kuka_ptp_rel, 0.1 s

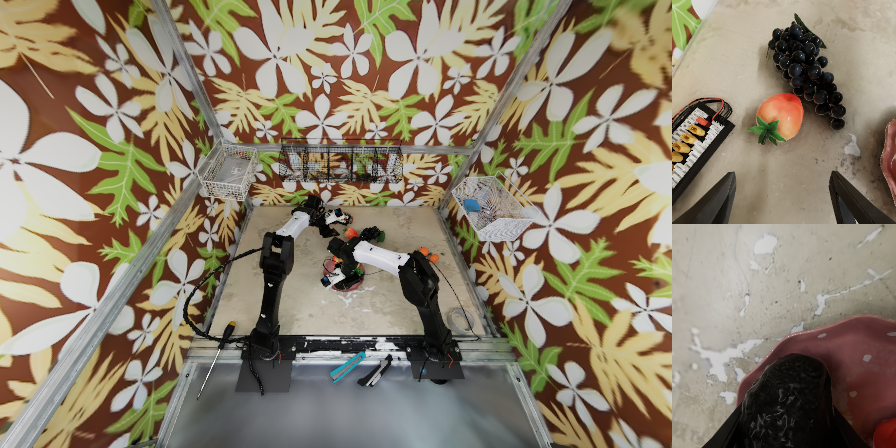R joints 48 122 97 -64 -11 -71, 246 22 42, -14 11 -98, 87 48 -7, 55. L joints -15 135 114 -40 42 55, 507 59 92, 17 -72 -67, -98 -17 -6, 66. Camera -114 60 885, 63 0 -77, 0 -100 0

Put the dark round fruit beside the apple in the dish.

R: PTP_REL {A1 -0.07, A2 0.03, A3 0.11, A4 -0.15, A5 -0.12, A6 -0.11}
R: GRIP(14.5)
L: GRIP(65.8)
